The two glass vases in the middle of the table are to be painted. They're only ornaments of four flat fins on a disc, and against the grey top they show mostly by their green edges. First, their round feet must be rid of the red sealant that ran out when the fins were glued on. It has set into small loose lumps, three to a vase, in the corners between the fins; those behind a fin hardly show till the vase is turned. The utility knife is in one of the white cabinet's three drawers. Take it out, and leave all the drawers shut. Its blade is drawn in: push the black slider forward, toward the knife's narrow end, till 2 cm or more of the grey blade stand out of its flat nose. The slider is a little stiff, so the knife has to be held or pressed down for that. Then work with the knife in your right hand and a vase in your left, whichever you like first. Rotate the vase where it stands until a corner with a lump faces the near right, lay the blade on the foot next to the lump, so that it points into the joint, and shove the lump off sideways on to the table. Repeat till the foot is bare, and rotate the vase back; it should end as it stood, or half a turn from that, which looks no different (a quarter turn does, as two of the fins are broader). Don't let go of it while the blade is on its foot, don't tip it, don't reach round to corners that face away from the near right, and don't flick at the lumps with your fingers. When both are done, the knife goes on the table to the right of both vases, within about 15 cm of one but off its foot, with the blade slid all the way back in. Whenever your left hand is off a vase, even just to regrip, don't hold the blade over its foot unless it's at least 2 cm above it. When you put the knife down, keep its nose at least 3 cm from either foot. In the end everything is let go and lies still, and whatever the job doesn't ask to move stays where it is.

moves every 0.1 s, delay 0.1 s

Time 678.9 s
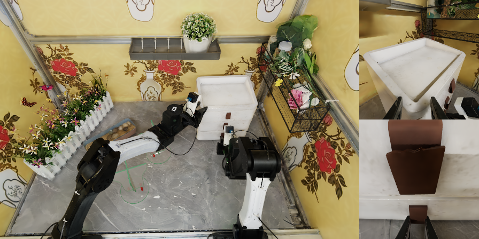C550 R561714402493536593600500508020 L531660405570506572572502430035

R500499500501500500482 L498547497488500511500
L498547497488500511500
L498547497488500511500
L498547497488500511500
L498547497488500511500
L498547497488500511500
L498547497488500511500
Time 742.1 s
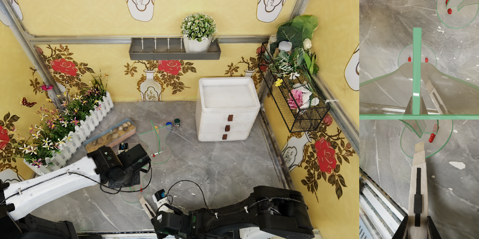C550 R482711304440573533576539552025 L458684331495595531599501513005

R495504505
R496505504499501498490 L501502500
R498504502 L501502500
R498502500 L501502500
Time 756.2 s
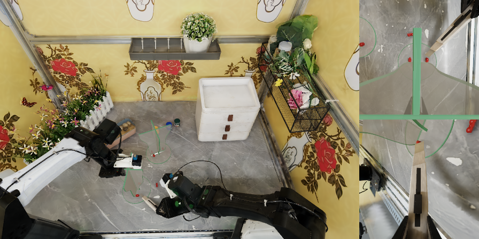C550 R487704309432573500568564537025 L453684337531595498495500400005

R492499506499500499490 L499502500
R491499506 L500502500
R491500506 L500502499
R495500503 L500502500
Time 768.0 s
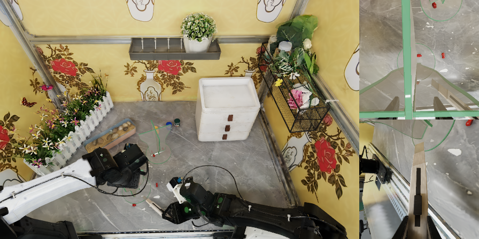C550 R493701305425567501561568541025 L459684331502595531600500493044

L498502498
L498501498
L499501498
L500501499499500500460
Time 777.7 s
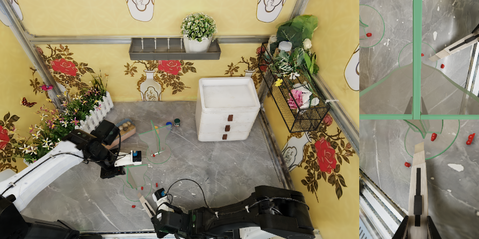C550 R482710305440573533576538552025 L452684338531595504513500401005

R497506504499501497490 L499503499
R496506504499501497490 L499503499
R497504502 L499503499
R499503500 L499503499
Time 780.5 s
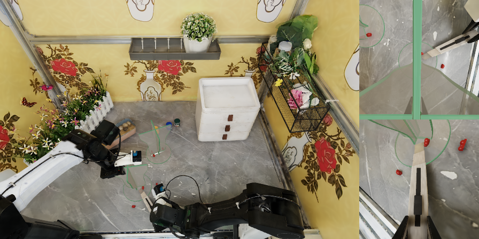C550 R481712310445575536580536548025 L452684338531595504513500401005

R520505504500503499490 L499503499
R521506505500503499490 L499503499
R521506506500504499490 L499503499
R520506506500504499490 L499503499
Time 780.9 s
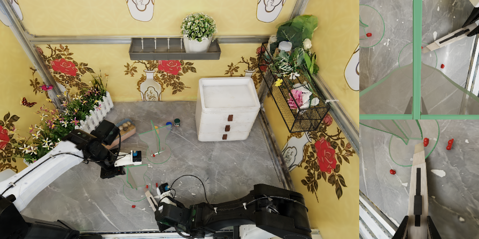C550 R486712311445575537581537546025 L452684338531595504513500401005

R519507506500504499490 L499503499
R519507506500504499490 L499503499
R521508506500504499490 L499503499
R521506503501503500490 L499503499
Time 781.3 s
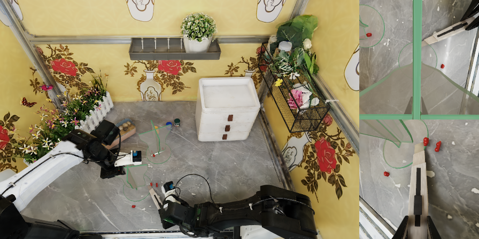C550 R489713313446575539582537543025 L452684338531595504513500401005

R521503501501502501490 L499503499
R519498493502499504490 L498503499
R517493488502497507490 L498503499
R511493485502495507490 L499503499
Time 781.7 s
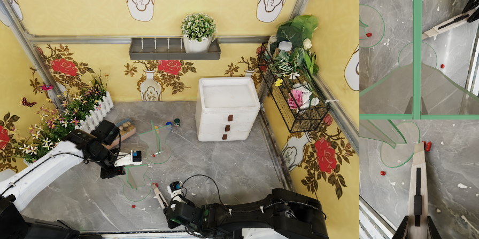C550 R494712313443572540581540542025 L452684338531595504513500401005

R506497485501495505490 L499503499
R503501486501495502490 L499503499
R504504488500496501490 L499503499
R504502490501496502490 L499503499
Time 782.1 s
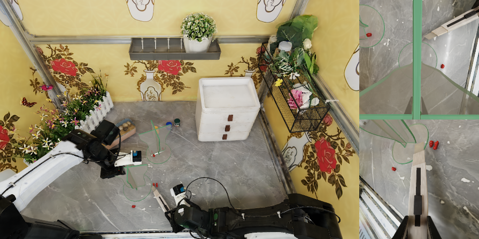C550 R495709309437568538576545547025 L452684338531595504513500401005

R504501491501497502490 L499503499
R503502490501496502490 L499503499
R503502492500497501490 L499503499
R504504496 L499503499
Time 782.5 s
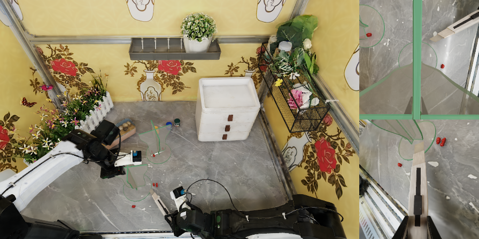C550 R495707306433566536573547550025 L452684338531595504513500401005

R504504498 L498503499
R504505498 L498503499
R504505498 L499503499
R504505498 L499503499
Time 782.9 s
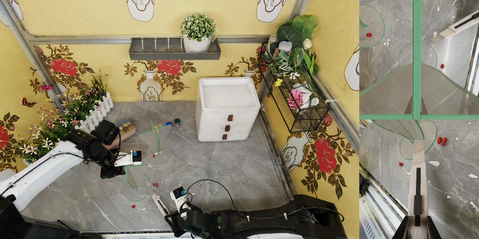C550 R495707306433565535572547551025 L452684338531595504513500401005

R503504498 L499503499
R501503498 L499503499
L499503499
L499503499
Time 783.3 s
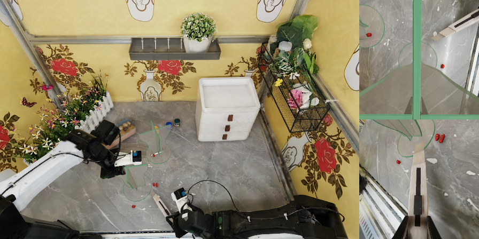C550 R496709305434566535573546551025 L452684338531595504513500401005

L499503499
L499503499
L498503499
L498503499
L499503499
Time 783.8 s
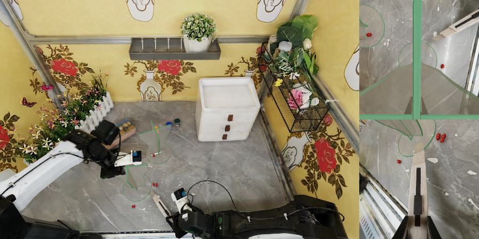C550 R496709305433566535572546551025 L452684338531595504513500401005

L499503499
L499503499
L499503499
R506490499 L499498499
R511480498 L499493500
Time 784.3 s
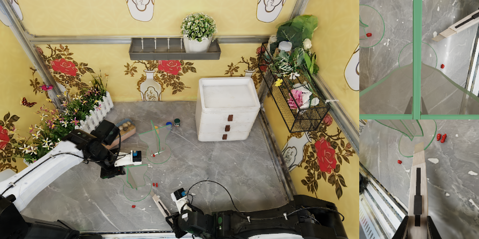C550 R496708305433566535572547551025 L452684338531595504513500401005

R516475511498500501490 L500489500
R519476524496500501490 L500486500
R517483528495499499490 L500484499
R517487525494494498490 L499484498501498499496
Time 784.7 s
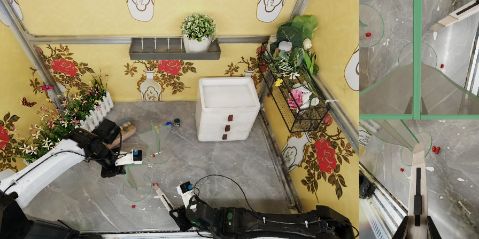C550 R501702311431563537572551546025 L453684338530595502513498401005

R513486521494489500490 L498485498502496499496
R509483518495488502490 L499485499503495498496
R507484519495487503490 L498486497503490499496
R506485521495486504490 L496487495503486499496
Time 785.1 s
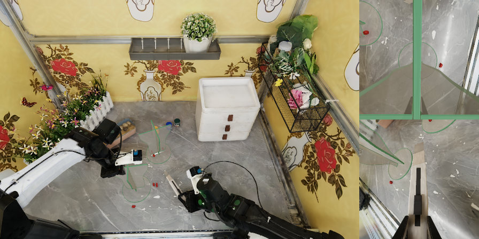C550 R508700323433566536574553540025 L452684338530595501515497401005

R505487518495487505490 L495487495503487499496
R506489521497488506490 L495488496504487499496
R505490519497487507490 L496488498504488499496
R503489521498487508490 L497489498504488500496
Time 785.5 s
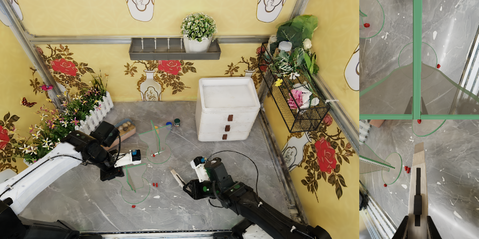C550 R513701331433569528574557537025 L451684336530595504525496403005

R500487514500489507490 L497489499504491500496
R497487509501489507490 L498489501504494500496
R497488508501490507490 L497488502504496499496
R500490510499492507490 L497488502504497500496
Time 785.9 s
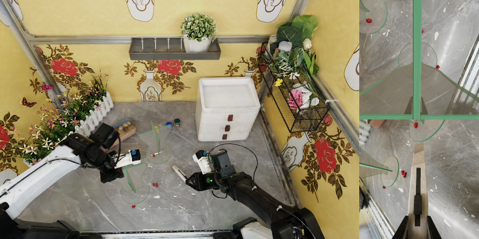C550 R515702338430568523571559539025 L451684335529596506531496405005

R501491510499493506490 L497489501504497500496
R499489507499493506490 L498489502504498499496
R498489505499493506490 L500489503504499498496
R498490504499494506490 L503492504504500498496
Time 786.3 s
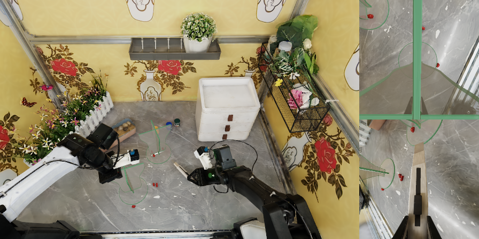C550 R517703342429567521569561539025 L450683334527596507534497406005

R498491503498495506490 L503494505503501498496
R498491503498495506490 L503495505
R497490502498495506490 L504495505
R497489500499495505490 L504496504
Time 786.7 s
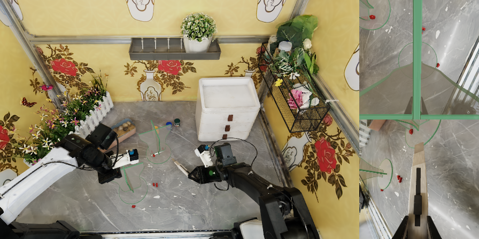C550 R517703344428567520568562539025 L450682334528596508535498406005

R496489498499495505490 L503496504
R496489496498495505490 L502498503
R496489496498496505490 L502498502
R496489497498496506490 L502499502
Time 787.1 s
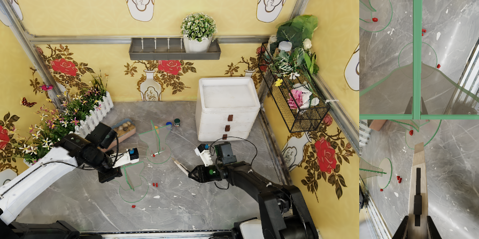C550 R518703345428567519568561540025 L450681335528595509534499406005

R496491497498497505490
R497494496498497504490
R497497496499498502490
R499499497
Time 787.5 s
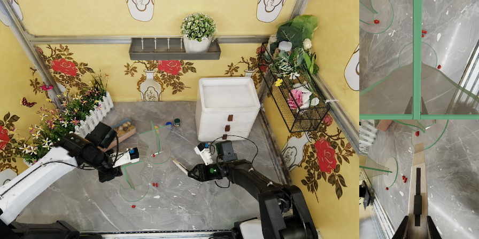C550 R517701344425564517564565541025 L450681335529595510534500406005

hold
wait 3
L500504499
L499508498499499501496
L499510498
